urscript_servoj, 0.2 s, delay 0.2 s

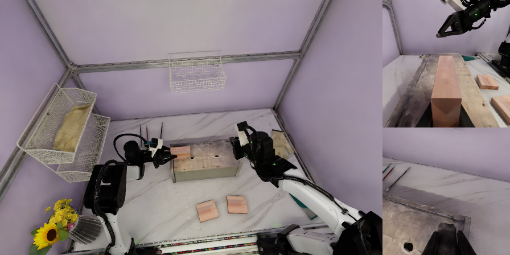R joints 20 73 52 -6 2 0, 385 -158 231, 84 29 -47, 33 -94 1, 22. L joints -4 117 53 66 86 -2, 372 112 175, 0 -100 0, -100 0 0, 21. Camera -50 55 882, 63 -4 -78, -8 -100 -2
servoj([0.3492, 1.2825, 0.9034, -0.1009, 0.0341, 0.0058]) # right
rq_move(193) # right
servoj([-0.0710, 2.0345, 0.9200, 1.1561, 1.5010, -0.0414]) # left
rq_move(198) # left

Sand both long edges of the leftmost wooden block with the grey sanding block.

servoj([0.5557, 1.2968, 1.0504, -0.2236, 0.2682, 0.1250]) # right
rq_move(255) # right
servoj([-0.0711, 2.0345, 0.9126, 1.1418, 1.4935, -0.0435]) # left
rq_move(255) # left
